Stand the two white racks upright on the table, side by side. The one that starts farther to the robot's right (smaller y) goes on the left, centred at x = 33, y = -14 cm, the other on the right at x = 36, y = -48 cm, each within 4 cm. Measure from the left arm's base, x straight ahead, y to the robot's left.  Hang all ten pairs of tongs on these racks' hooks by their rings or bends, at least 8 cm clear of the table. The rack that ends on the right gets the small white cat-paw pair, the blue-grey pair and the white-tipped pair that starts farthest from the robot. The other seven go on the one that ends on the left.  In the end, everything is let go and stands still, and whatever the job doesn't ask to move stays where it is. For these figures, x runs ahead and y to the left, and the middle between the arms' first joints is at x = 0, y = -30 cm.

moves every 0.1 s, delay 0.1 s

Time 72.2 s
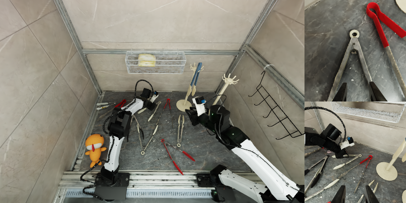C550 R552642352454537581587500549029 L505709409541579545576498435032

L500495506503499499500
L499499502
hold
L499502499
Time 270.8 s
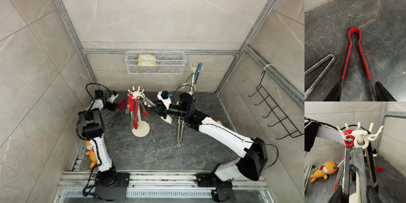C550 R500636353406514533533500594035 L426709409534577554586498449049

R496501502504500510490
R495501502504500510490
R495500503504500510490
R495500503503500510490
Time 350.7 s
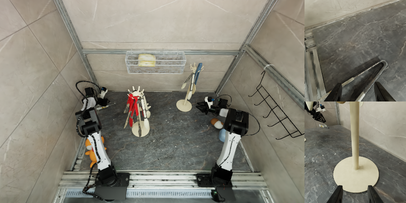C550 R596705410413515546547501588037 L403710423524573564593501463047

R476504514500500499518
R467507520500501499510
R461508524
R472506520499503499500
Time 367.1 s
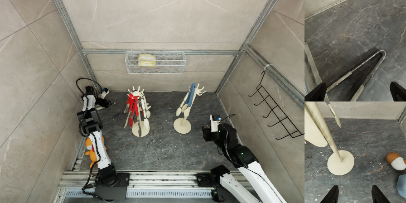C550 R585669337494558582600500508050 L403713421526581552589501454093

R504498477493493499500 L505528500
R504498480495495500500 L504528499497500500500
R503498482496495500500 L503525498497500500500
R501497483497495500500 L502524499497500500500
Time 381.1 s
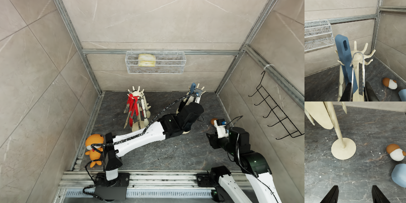C550 R587667327487565575598499518050 L556621353544517588589502455018

L498497499
hold
hold
hold
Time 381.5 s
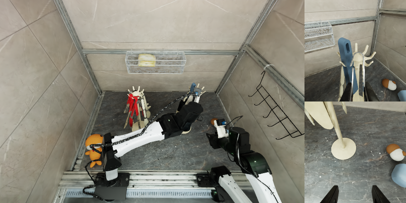C550 R587667327487565575598499518050 L555620353545516588589501455018

hold
L501502500
L501502500
L501502500
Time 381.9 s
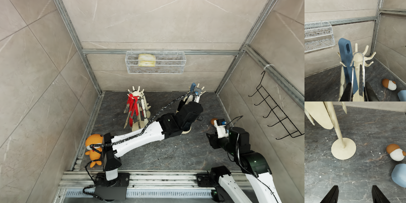C550 R587667327487565575598499518050 L555620352545516588589501455018

L501503500
L501503500
L502503503
L502503506
L502505508
L503508510
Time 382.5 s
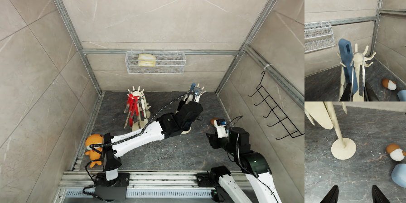C550 R587667327487565575598499518050 L555619353545516588589501454018

L504512508
L506515506
L507518505
L506522505
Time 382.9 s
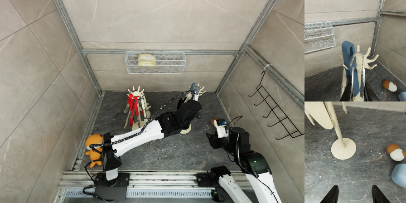C550 R587667327487565575598499518050 L555619354545515588589500455018

L505522504
L504520504
L503514503
L503512503
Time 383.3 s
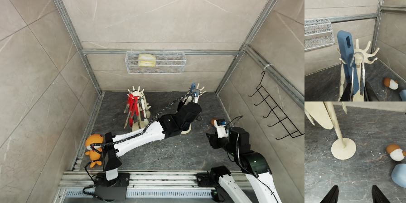C550 R587667327487565575598499518050 L555624355545517588589501454018

L502511503
L502512504
L502512504
L501509504
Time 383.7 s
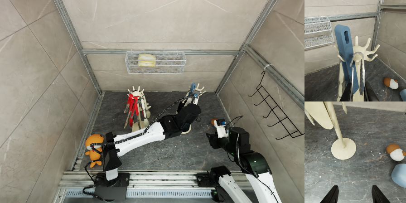C550 R587667327487565575598499518050 L556626355545517588589501454018

L501508504
L501507503
L501507503
L501508502
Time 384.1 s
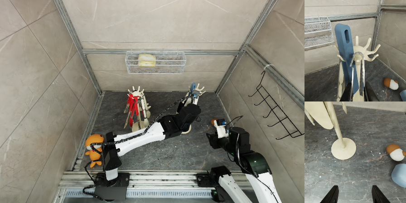C550 R587667327487565575598499518050 L556626355545516588589501455018

L500508503
L500506502
L500502501
hold
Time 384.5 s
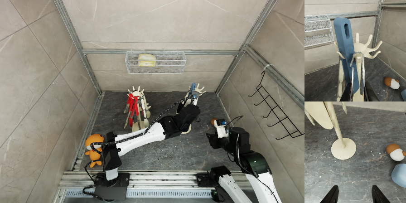C550 R587667327487565575598499518050 L556628356544517588589501455018

hold
hold
hold
hold
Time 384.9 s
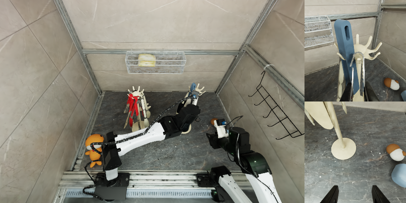C550 R587667327487565575598499518050 L556628356545516588589501455018

L501503501502500499490
L502504503504500498490
L501504503506499497490
L500497503507499496490
L500494502507500496490
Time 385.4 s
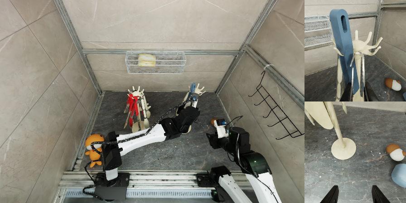C550 R587667327487565575598499518050 L557631356545513589589502455018

L499494502506500496490
L499495502506500496490
L499495502506500496490
L499495502507500496490
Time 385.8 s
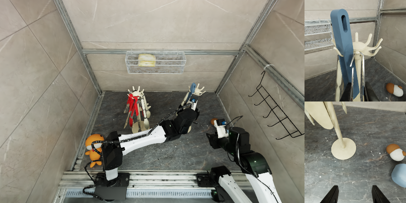C550 R587667327487565575598499518050 L557632357545506589589502455018

L499494502507500496490
L499494502507500496490
L499494502507499496490
L500495502507500496490
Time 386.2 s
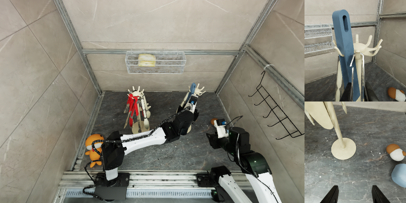C550 R587667327487565575598499518050 L557632358545500589589502455018

L500495503507500496490
L501498503507500496490
L502499504508500496490
L503501505508500496490
